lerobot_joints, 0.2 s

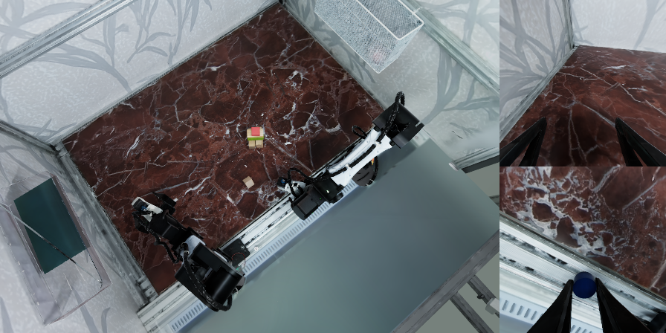R joints 94 85 42 -41 13 62, 21 -61 19, 21 11 -97, 51 -86 1, 29. L joints 17 77 7 47 0 0, 312 395 70, 88 26 -40, 29 -96 0, 92. Camera -10 188 1064, 21 -16 -96, -60 -80 0
{"right_j1.pos": 93.8, "right_j2.pos": 85.2, "right_j3.pos": 42.1, "right_j4.pos": -41.1, "right_j5.pos": 12.7, "right_j6.pos": 62.4, "right_grip.pos": 31, "left_j1.pos": 17.0, "left_j2.pos": 76.9, "left_j3.pos": 7.0, "left_j4.pos": 47.2, "left_j5.pos": -0.3, "left_j6.pos": 0.2, "left_grip.pos": 100}

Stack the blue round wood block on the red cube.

{"right_j1.pos": 92.4, "right_j2.pos": 76.9, "right_j3.pos": 42.8, "right_j4.pos": -44.9, "right_j5.pos": 12.4, "right_j6.pos": 61.3, "right_grip.pos": 19, "left_j1.pos": 17.0, "left_j2.pos": 76.9, "left_j3.pos": 7.0, "left_j4.pos": 47.2, "left_j5.pos": -0.3, "left_j6.pos": 0.2, "left_grip.pos": 100}
